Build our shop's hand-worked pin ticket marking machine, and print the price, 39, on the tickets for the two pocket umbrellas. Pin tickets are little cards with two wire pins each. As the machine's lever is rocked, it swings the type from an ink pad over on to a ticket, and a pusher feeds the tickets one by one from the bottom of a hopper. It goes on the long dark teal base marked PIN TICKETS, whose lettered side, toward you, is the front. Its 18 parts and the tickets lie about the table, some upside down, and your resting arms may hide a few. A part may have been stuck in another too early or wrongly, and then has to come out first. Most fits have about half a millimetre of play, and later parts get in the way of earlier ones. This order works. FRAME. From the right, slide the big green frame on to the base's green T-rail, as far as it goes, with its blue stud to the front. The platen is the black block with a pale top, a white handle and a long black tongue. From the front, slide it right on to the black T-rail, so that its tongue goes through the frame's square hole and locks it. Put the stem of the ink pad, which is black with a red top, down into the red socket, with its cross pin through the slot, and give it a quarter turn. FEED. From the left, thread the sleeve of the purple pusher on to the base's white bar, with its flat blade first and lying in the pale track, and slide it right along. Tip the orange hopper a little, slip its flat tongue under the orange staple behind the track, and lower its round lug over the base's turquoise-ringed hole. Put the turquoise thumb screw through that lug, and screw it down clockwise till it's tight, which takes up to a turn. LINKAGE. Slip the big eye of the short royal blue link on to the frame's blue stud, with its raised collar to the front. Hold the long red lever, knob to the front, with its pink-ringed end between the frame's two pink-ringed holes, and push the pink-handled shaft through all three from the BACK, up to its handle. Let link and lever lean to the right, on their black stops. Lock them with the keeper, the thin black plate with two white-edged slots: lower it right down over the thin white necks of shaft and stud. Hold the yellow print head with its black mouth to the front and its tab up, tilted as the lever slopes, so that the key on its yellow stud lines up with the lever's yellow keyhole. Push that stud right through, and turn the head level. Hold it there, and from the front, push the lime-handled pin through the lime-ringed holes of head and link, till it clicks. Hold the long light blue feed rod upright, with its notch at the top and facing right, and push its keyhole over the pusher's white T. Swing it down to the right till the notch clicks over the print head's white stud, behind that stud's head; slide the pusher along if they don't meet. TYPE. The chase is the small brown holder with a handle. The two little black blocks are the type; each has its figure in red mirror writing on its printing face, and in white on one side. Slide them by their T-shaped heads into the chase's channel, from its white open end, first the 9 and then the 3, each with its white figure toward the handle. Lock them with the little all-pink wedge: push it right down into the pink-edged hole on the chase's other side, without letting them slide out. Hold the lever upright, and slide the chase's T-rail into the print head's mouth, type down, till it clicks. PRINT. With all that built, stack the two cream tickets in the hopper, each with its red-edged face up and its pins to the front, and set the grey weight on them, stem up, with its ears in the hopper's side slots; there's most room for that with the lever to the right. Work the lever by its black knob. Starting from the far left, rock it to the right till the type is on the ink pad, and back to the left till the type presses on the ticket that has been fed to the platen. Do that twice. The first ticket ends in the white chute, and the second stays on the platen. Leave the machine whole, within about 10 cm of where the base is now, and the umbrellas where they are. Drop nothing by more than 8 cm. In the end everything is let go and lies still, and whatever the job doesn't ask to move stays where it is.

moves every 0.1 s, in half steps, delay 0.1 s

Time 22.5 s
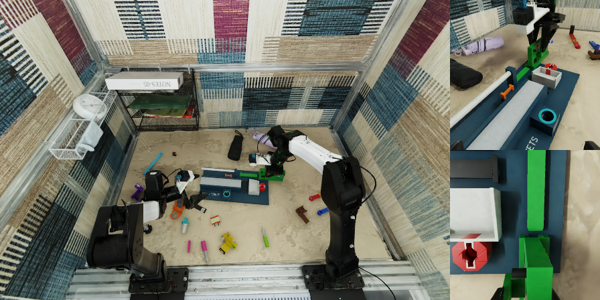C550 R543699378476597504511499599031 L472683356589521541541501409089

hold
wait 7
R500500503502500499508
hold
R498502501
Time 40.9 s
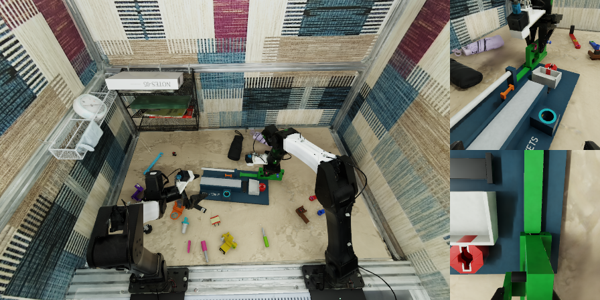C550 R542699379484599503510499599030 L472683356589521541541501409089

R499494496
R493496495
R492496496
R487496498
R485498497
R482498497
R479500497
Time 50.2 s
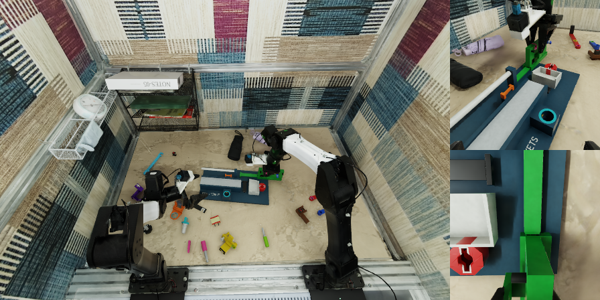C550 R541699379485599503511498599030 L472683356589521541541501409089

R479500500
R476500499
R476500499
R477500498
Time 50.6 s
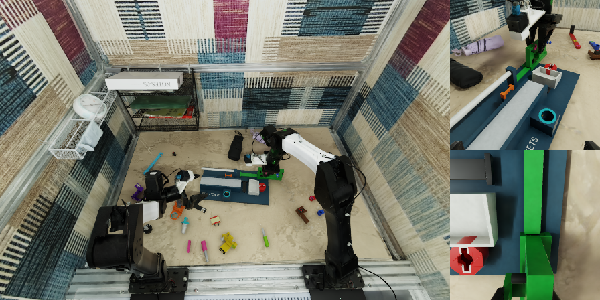C550 R541699379487599503510498599030 L472683356589521541541501409089

R477500498
R477500498
R477500498
R477500498
R477500498
R477500498
R477500498
R477500498
R477500498
R477500498
R477500498
R485500497
R492500496
R497502497497500503500
R502502496
R509500495
R513502494
R513502494
R513500494
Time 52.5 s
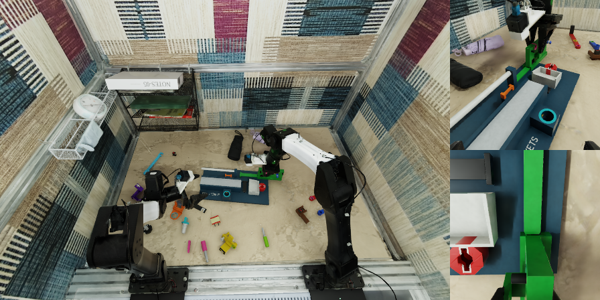C550 R541699379486599503511499599030 L472683356589521541541501409089

R513500494
R513500494
R512500492
R513500494
R512500492
R513500494
R513500494
R513500494
R513500494
R513500494
R513500494
R513500494
R510500494
R508500494
R508500494
R508500494
R508500494
R509500495
R508500494
R508500494
R508500494
R508500494
R508500494
R508500494
R508500494
R509500495
R508500494
R509500495
R509500495
R509500495
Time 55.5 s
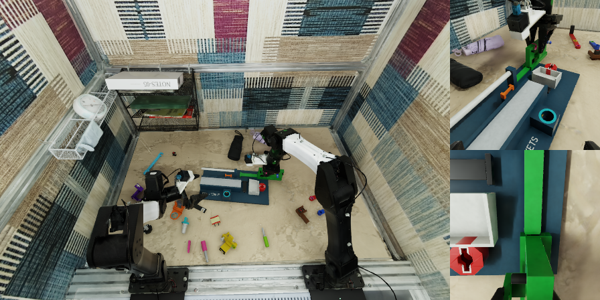C550 R541699379485599503510498599030 L472683356589521541541501409089

R509500495
R508500494
R508500494
R506500495
R509500495
R509500495
R509500495
R506500495
R505500493
R505500493
R505500493
R505500496
R503500497
R503500497
R503500497
R503500497
R503500497
R503500497
R503500497
R503500497
R503500497
hold
R500500497
R498500494
R498500494
R496500493
R502500493
R505502493
R504502492
R501500489
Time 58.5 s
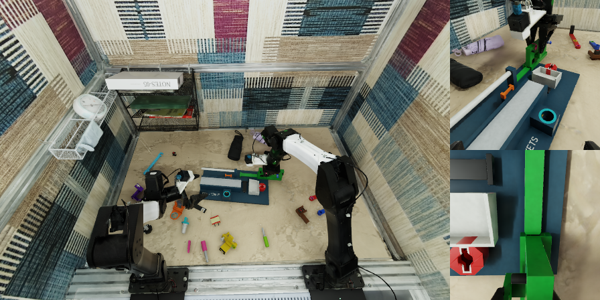C550 R541699379485599504510498599030 L472683356589521541541501409089

R499500490
R499498490
R501498492
R502498496
R502498496
R500500497
R499502496
R498504494
R496504493
R497504490
R495504491
R494502492
R492502494
R488502495
R486502496
R482500497
R479500500
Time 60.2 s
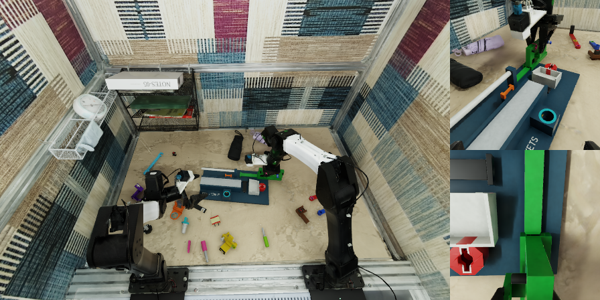C550 R541699379485599504510497599030 L472683356589521541541501409089

R476500499
R477500501
R477500501
R477500501
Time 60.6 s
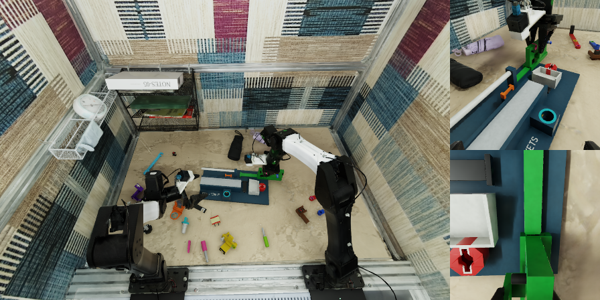C550 R541699379486599503511499599030 L472683356589521541541501409089

R477500501
R477500501
R479500500
R486500502
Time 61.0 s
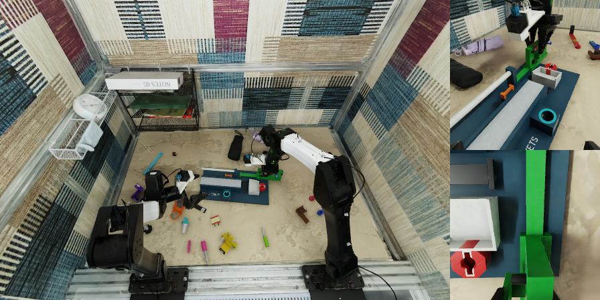C550 R540699379486599502511499599030 L472683356589521541541501409089

R493500504
R493500504
R493500504
R494500502
R495500504
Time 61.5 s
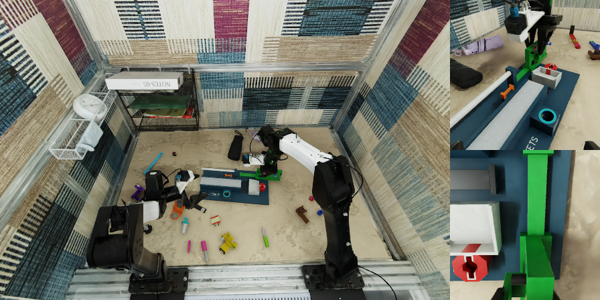C550 R539699379487599502511499599030 L472683356589521541541501409089

R495500504
R495500504
R495500504
R495500504
R496500501
hold
R499500498
R502500499499500498500
R502500499499500498517
R502500499499500498517
R506494500502500499510
R514482507
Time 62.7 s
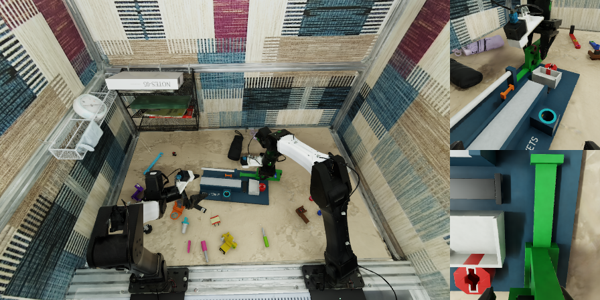C550 R537702378486599500509502600047 L472683356589521541541501409089

R518480509506504498500
R515480508506504498500
R514480507506502498500
R512482505506502498500
R510482505
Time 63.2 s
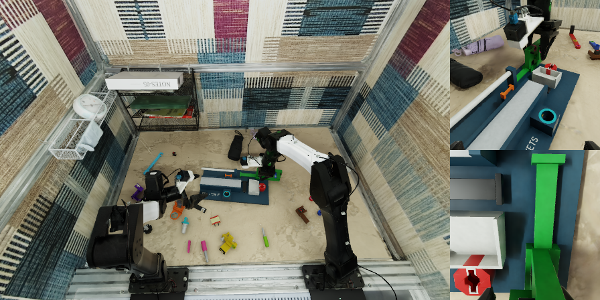C550 R538702378486599500510501600047 L472683356589521541541501409089

R505484503
R502492499
hold
R500504497
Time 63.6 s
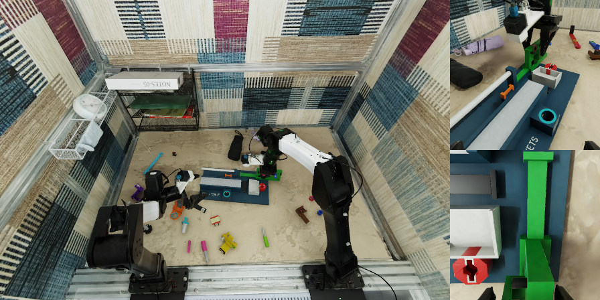C550 R538699379486599503510498599047 L472683356589521541541501409089

R500504497
R500504497
R499504498
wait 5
R508486494496500498500
R514466488
R513446494
R513430502
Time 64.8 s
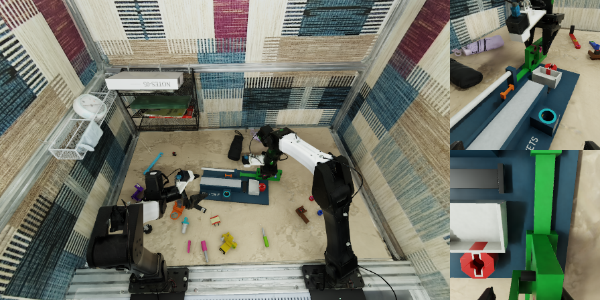C550 R540698377488599500510502599047 L472683356589521541541501409089

R508420509508500504500
R505420506511500504500
R503418497514498507500
R497410497515498511500
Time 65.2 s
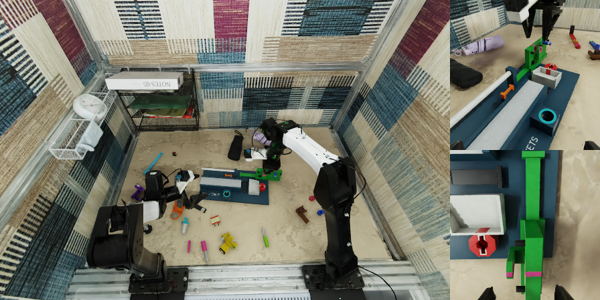C550 R541687378487599504512498599047 L472683356589521541541501409089

R521412500510504515494
R545418509506512519494
R567456511492520522488
R576490509481522521488
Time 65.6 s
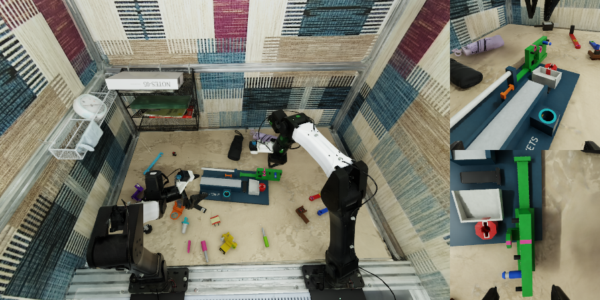C550 R548676380481598508519496598037 L472683356589521541541501409089

R549506503481516518490
R541518502479514518488
R541532508476516521490
R528532508479512518495
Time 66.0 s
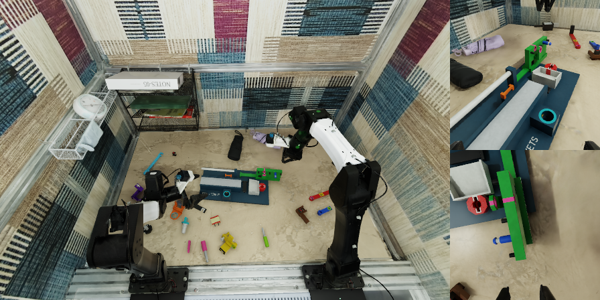C550 R559676381474597503532506595020 L472683356589521541541501409089

R536548514478516521490
R539556515480518522494
R526550512483514520495
R516570507483512517494
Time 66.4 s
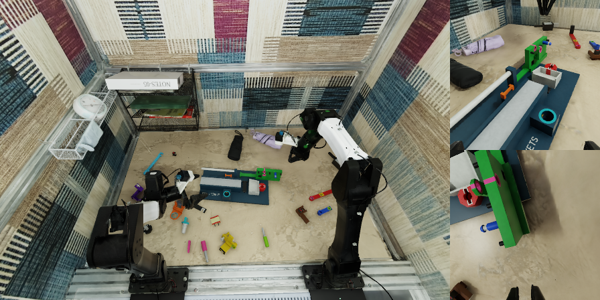C550 R568681383467595498542516589012 L472683356589521541541501409089

R510588505483512517495
R501586502486510514500
R486588502489506512496
R472584500494502508500
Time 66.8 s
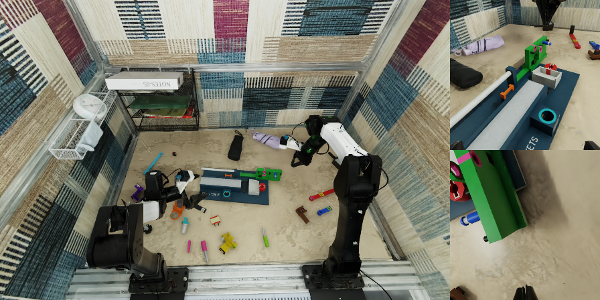C550 R570692381463593493546524586000 L472683356589521541541501409089

R466578500496500508500
R466574500498500507500
R463568500498498507500
R463566497498498507504
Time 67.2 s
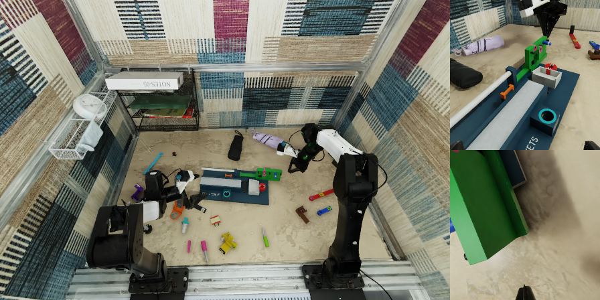C550 R568701380463593492546526585000 L472683356589521541541501409089

R469556497497500505500
R472552495495502507500
R463538500495502507500
R453532503495500507500
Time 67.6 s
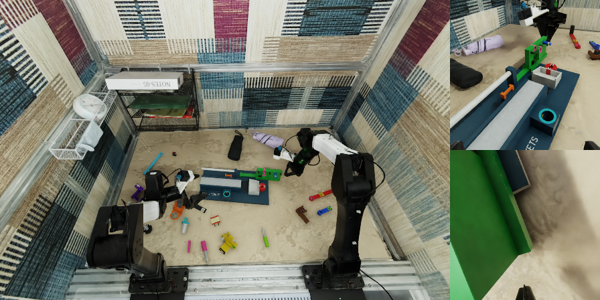C550 R566706379463592492547526585000 L472683356589521541541501409089

R443526504495500507500
R439524502494500505500
R440520506495500507500
R438518508495500507500
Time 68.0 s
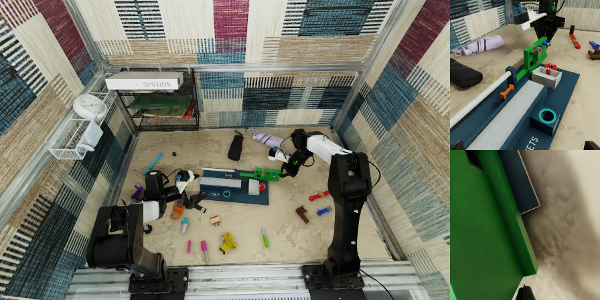C550 R560707379463593491547526584000 L472683356589521541541501409089

R432516510496498508500
R426514508496498508500
R436514502495496510500
R441516492492496509500
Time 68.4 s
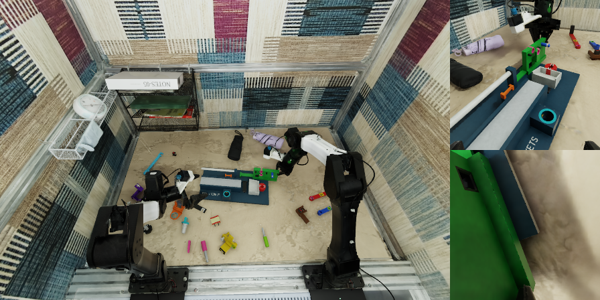C550 R554707383464593495548523585000 L472683356589521541541501409089

R443518485488496510500
R440518485488496510500
R438516482489494512500
R438514479488494513500
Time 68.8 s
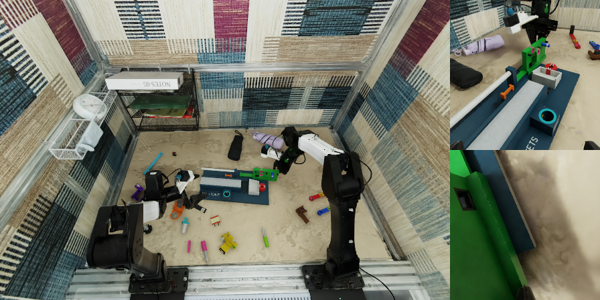C550 R553707384465594497549521585000 L472683356589521541541501409089

R438514476486492514500
R434514475486492514500
R433514473486492514500
R432514469486492514500
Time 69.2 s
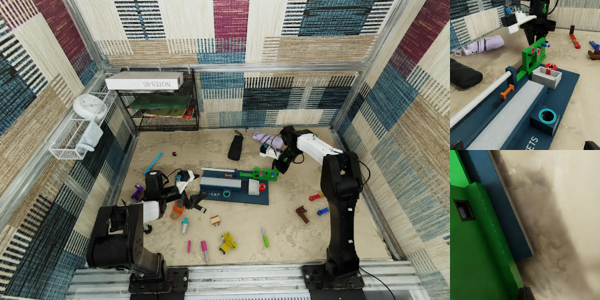C550 R552706385465593498549521585000 L472683356589521541541501409089

R434514469486490514500
R436514468484490516500
R438514466483490514500
R438514466483490514500
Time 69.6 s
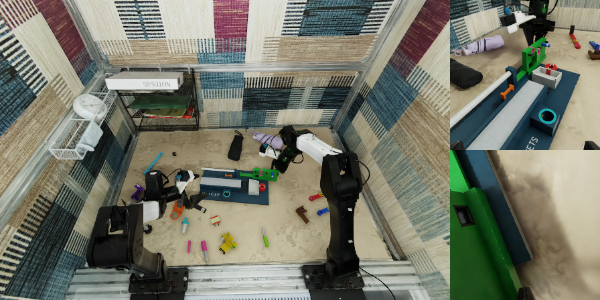C550 R551706386464593498549520585000 L472683356589521541541501409089

R439516465483490514500
R442516463483492514500
R444518461483492514500
R444518461483492514500
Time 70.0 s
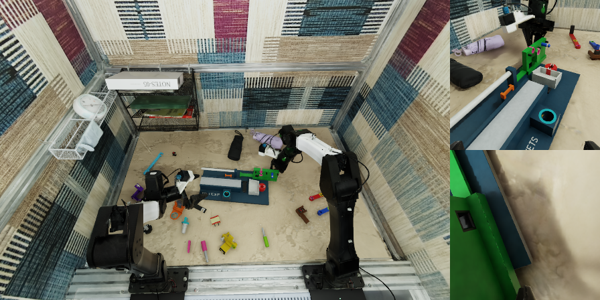C550 R550706386464593499548520585000 L472683356589521541541501409089

R449518462482492513500
R455518462482492513500
R462516464483494511500
R471512469485496510500
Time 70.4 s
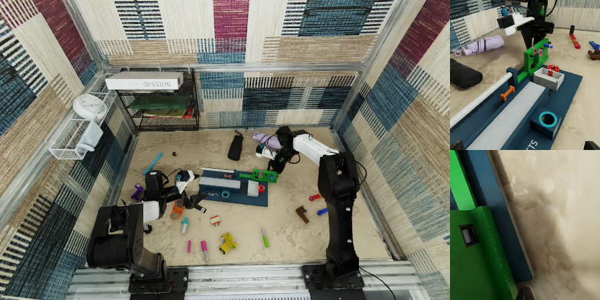C550 R545707385462592496545522586000 L472683356589521541541501409089

R482510476485498507500
R499512480488500502500
R510512487490502498500
R515510490493502495500
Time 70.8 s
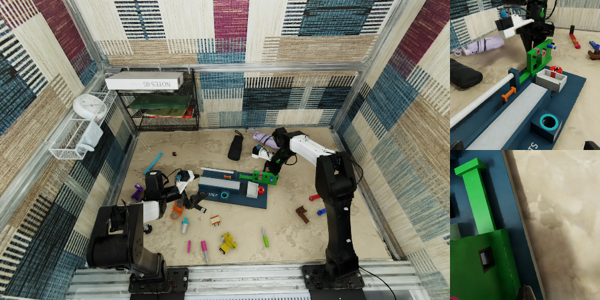C550 R541707383457590493542527586000 L472683356589521541541501409089

R515510490493502495500
R515510490493502495500
R515510490493502495500
R515510490493502495500
R515510490493502495500
R515510490493502495500
R515510490493502495500
R521498503496500498500
R527484514499498498500
R547478515
R568472518
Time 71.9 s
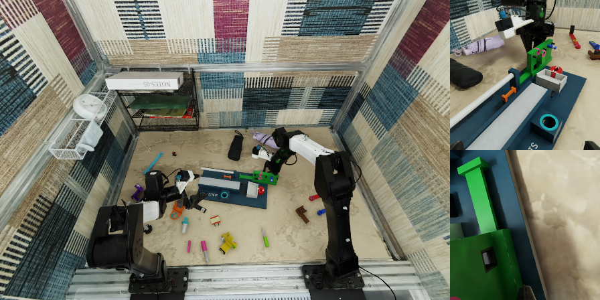C550 R541707382456589488541531586000 L472683356589521541541501409089

R582460522510504497500
R587454529513504494500
R572432539526502496500
R550408550540496500500
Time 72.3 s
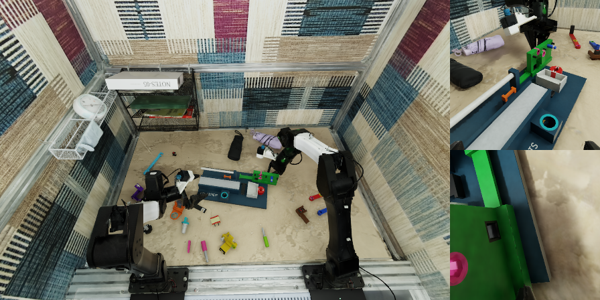C550 R548706379454587483542538583000 L472683356589521541541501409089

R548384557556490510500
R552362555568486518500
R576380540569482526500
R599414524567482530500
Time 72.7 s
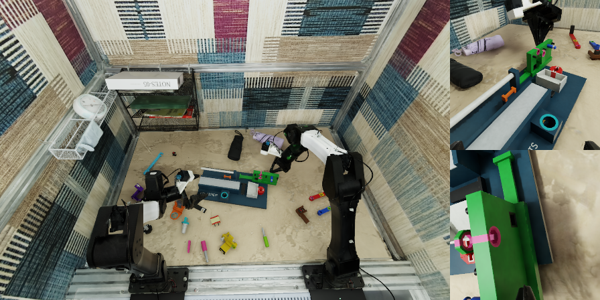C550 R550693379445583491532531589000 L472683356589521541541501409089

R607456512564484529500
R603480504563484531500
R591484509571486529500
R584480516577490526500
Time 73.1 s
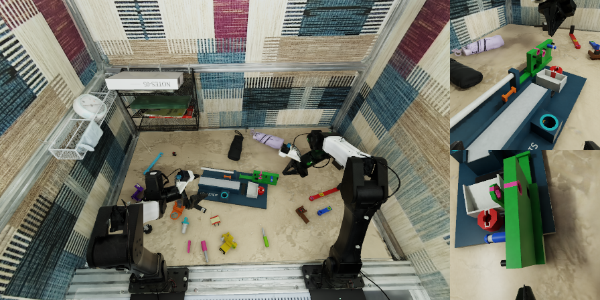C550 R563694373429570497524528593000 L472683356589521541541501409089

R561494516576496519500
R545508519571500513500
R515520530559502502500
R495520546551500496500
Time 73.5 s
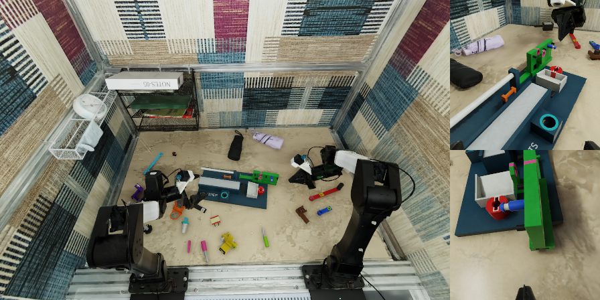C550 R566700366419558507521518596000 L472683356589521541541501409089

R499504558546502490500
R499500561542504488500
R507506557535506489500
R511506551531508487500
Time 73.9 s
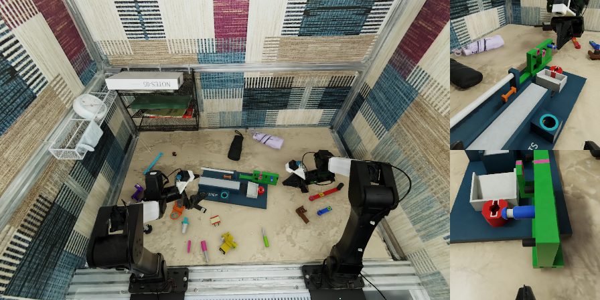C550 R560704367418556509518511598000 L472683356589521541541501409089

R514506551529508488500
R519510547527508488500
R520510546524508488500
R521512543522508489500
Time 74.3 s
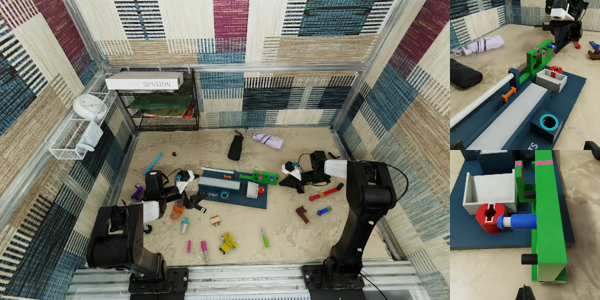C550 R557706368417556510517508598000 L472683356589521541541501409089

R522510542521508488500
R524512540521508488500
R524510540521508488500
R524512540521508488500
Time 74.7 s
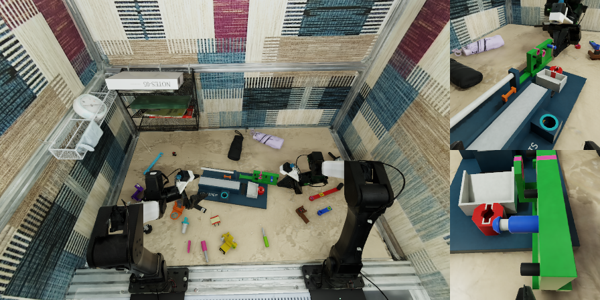C550 R555708368417555509517509598000 L472683356589521541541501409089

R526508541521508488500
R531502542524508488500
R533500543524508488500
R533498543524508488500
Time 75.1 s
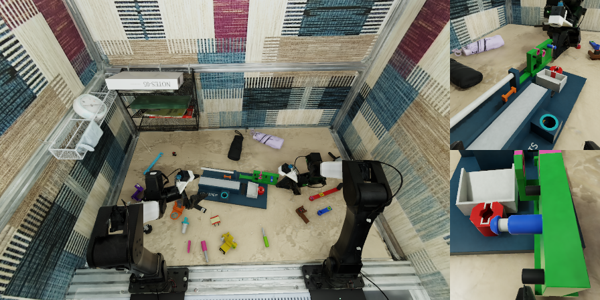C550 R554709368417555509517509598000 L472683356589521541541501409089

R533498543522508486500
R532498541522508486500
R531498537521506488500
R526496531517506489500
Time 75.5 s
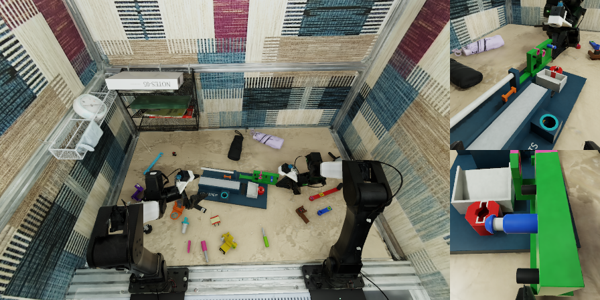C550 R555710369418557511518506598000 L472683356589521541541501409089

R521494524514504491500
R510492518510502494500
R502490512509500498500
R498488507506498500500
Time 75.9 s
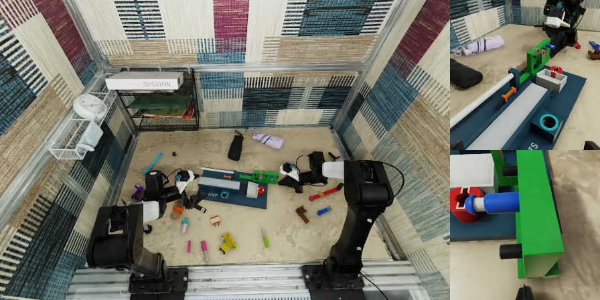C550 R558711372421559516521502598000 L472683356589521541541501409089

R498488504
R498488501
R498490501
R497492503
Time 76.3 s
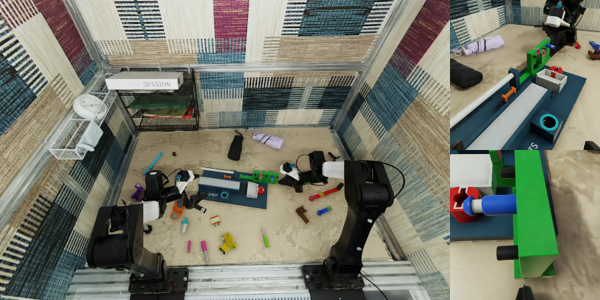C550 R558710373421559517520499598000 L472683356589521541541501409089

R497496500
hold
hold
hold
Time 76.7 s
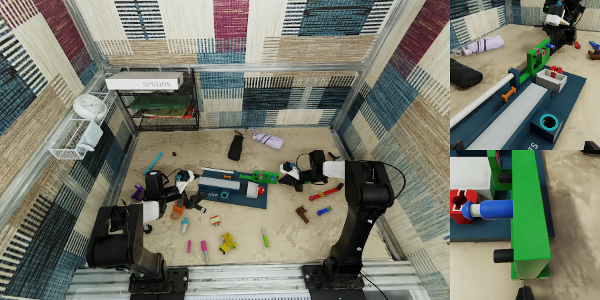C550 R558709373421559517520499598000 L472683356589521541541501409089

hold
hold
hold
R493498504
R486498509
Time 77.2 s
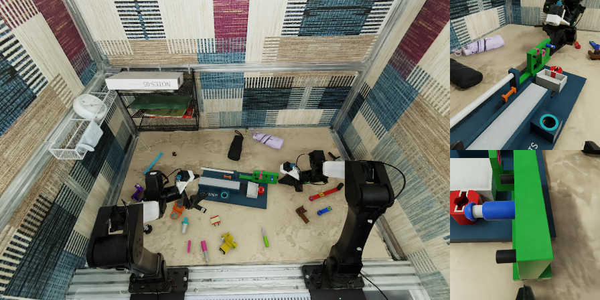C550 R558709373421559517520499598000 L472683356589521541541501409089

R489498509
R485500507
R481504503
R480506501
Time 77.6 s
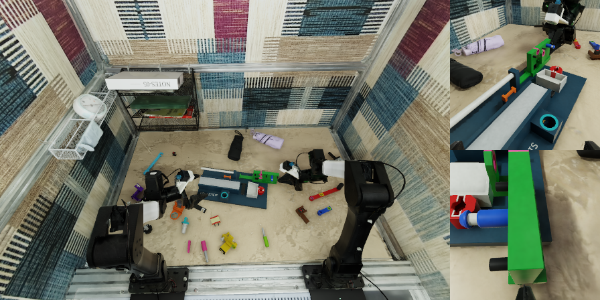C550 R557708374421558517520499598000 L472683356589521541541501409089

R479506502
R477506501
R477506501497498500500
R479508500
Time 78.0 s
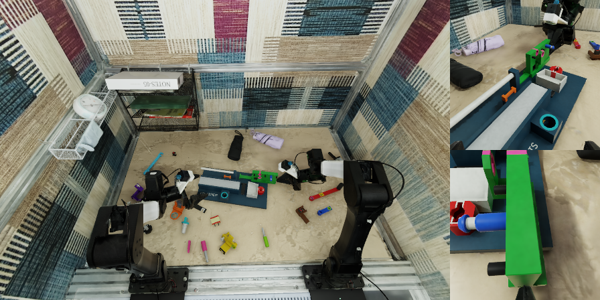C550 R555708374420558516520500598000 L472683356589521541541501409089

R484508500
R491508502
R494508502
R494508502
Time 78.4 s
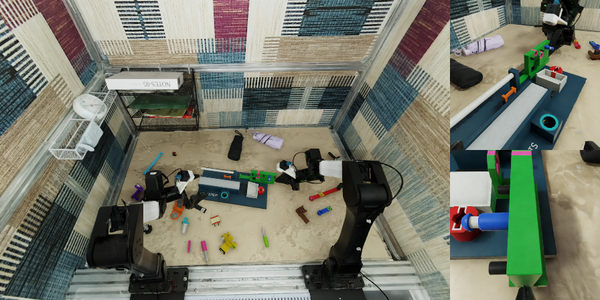C550 R554708374420558515519500598000 L472683356589521541541501409089

R494508502
R496508501
R497510500
R500510500
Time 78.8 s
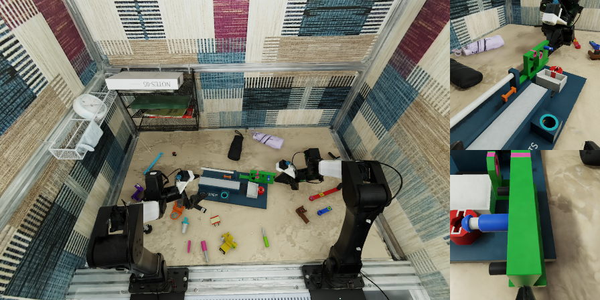C550 R553708374420558516519500598000 L472683356589521541541501409089

R502510499
R502508499
R502504499
R502502499
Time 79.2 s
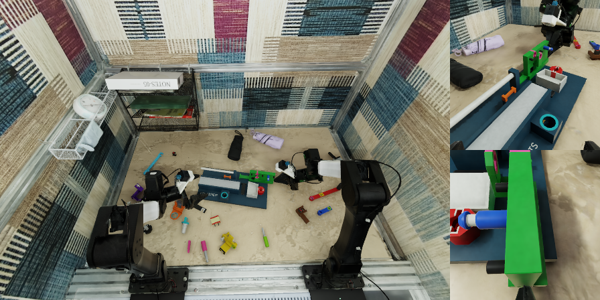C550 R553708374420558515519500598000 L472683356589521541541501409089

hold
R487500503
R474500509
R462500511
R459498511500498500500
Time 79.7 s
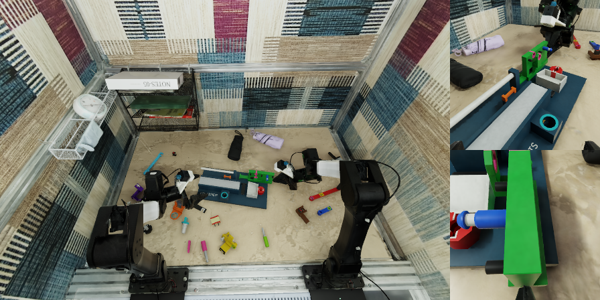C550 R550709375420559514518501598000 L472683356589521541541501409089

R469498510
R478498511501498502500
R482498510
R485498507
